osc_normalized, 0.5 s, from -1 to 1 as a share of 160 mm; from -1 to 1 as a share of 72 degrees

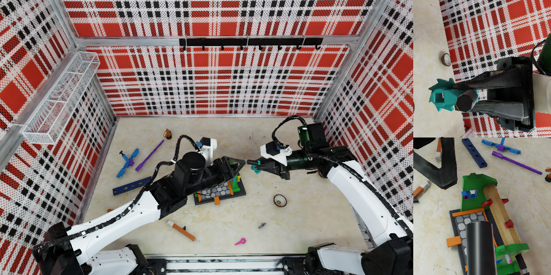R 264 -114 274, 17 85 -49, 98 -10 16, 14. L 235 -35 313, 47 -86 -21, -20 -34 92, 42. Camera -121 64 886, 64 -1 -77, -1 -100 0

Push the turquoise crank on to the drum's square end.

[-0.004, 0.008, 0.001, 0.007, 0.005, 0.004, 1.00, -0.005, -0.007, -0.002, 0.000, 0.000, 0.000, 0.06]
